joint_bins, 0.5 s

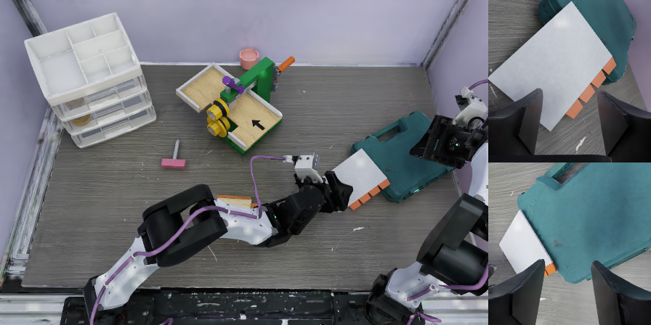R joints -34 88 69 -40 -32 -14, 335 -430 157, 65 20 -73, -7 -94 -32, 47. L joints -67 131 76 40 -27 -48, 282 -236 78, 75 -62 -24, -36 -68 64, 56. Camera -153 4 980, 49 -1 -87, -1 -100 0

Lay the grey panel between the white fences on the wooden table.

126 178 176 68 87 55 138 134 116 121 110 161 193 162
